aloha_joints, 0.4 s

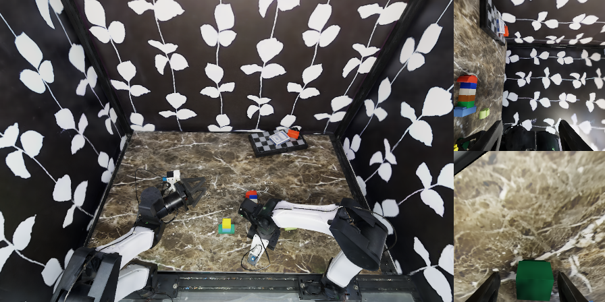R joints 55 97 52 -47 1 -98, 154 -92 24, -1 -2 -100, 47 88 -2, 60. L joints -11 67 14 51 43 -89, 280 132 215, 58 -82 -2, 2 0 100, 60. Camera -125 52 898, 64 -1 -77, 0 -100 1
[-0.195, 1.171, 0.252, 0.889, 0.756, -1.556, 0.65, 0.965, 1.689, 0.911, -0.813, 0.011, -1.711, 0.65]

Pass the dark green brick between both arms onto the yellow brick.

[-0.195, 1.171, 0.252, 0.889, 0.756, -1.556, 0.64, 0.961, 1.694, 0.909, -0.789, 0.008, -1.698, 0.62]
